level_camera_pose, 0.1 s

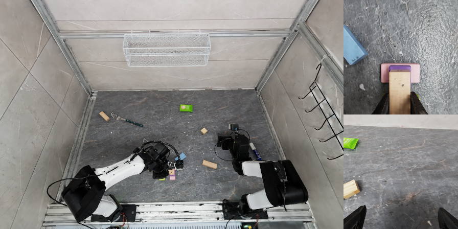R 311 901 462, -5 46 89, 100 -2 6, 93. L -23 914 261, 39 92 1, 2 0 -100, 24. Camera 964, 0 83 55, 100 0 0
R578725366495546589600498506093 L494728315539592501502500400024

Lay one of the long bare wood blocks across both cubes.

R577725365493547588600498509093 L494728315539592501502500400049
